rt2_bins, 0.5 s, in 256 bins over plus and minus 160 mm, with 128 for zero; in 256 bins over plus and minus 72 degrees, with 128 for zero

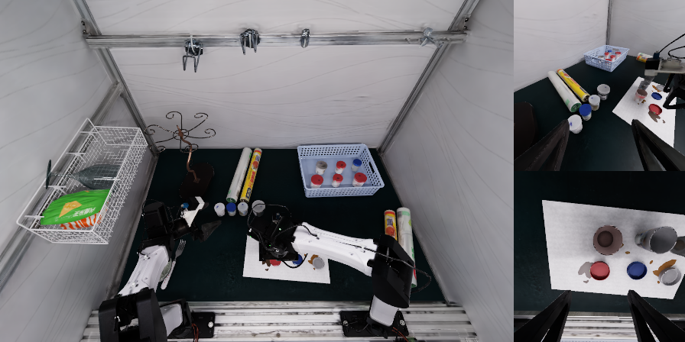R 199 -2 87, 17 1 -99, 0 -100 -1, 74. L 309 223 171, 55 -79 -26, -82 -57 0, 85. Camera -83 62 905, 62 0 -78, -1 -100 -1

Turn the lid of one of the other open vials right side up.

0 126 127 98 128 128 128 55 128 128 129 128 128 128 23
